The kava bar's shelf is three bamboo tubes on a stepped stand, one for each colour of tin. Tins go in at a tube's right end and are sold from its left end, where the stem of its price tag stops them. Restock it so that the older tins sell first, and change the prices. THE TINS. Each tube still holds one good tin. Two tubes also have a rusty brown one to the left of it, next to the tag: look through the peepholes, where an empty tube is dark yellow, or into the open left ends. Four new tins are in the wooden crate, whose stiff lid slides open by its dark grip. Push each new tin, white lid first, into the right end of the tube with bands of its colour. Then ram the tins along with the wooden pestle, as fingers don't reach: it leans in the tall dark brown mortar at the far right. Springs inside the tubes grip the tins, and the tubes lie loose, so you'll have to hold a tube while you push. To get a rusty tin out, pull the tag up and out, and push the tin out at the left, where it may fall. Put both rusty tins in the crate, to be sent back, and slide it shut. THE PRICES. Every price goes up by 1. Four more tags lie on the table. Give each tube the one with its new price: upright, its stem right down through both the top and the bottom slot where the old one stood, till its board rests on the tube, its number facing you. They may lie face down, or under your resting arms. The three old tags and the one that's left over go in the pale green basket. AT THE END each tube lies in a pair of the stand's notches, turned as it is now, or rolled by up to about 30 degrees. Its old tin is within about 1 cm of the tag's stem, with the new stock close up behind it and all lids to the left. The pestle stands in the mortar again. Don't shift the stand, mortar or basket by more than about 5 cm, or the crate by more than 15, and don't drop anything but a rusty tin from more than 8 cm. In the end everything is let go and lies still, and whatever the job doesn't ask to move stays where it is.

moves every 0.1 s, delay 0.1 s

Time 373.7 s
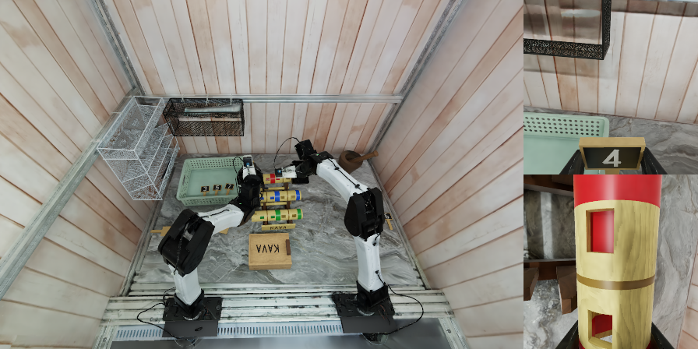C551 R535699405472587540493457590046 L487670401492509599599493509043

L501504501
L501503501
hold
hold
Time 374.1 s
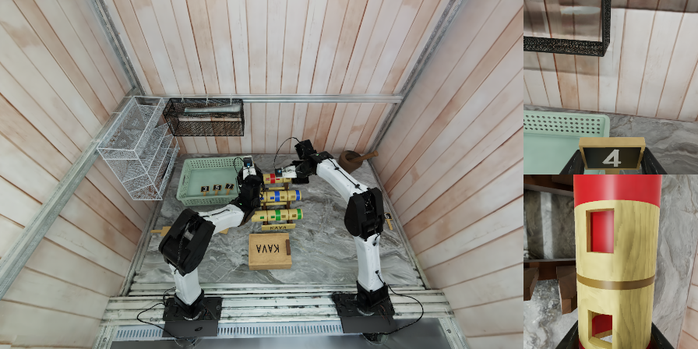C551 R535699405472587540493457590046 L487671401492509599599494509043

hold
hold
R500500500500500500527
R500500500500500500527
R501499503501501501518
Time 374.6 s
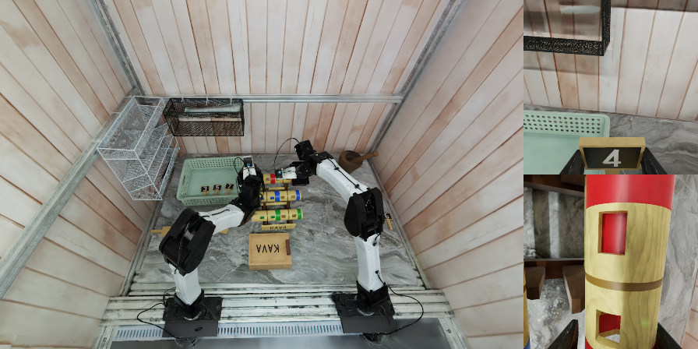C551 R535700402472589536490460591062 L487672401492509599599494509043

R504495511503504502500
R504495511503504502500
R504495511503504502500
R508484506505505503500 L500486498499501500490
R510473500507504503500 L501473496498501500490
R514461494508504503500 L498480486490502499490
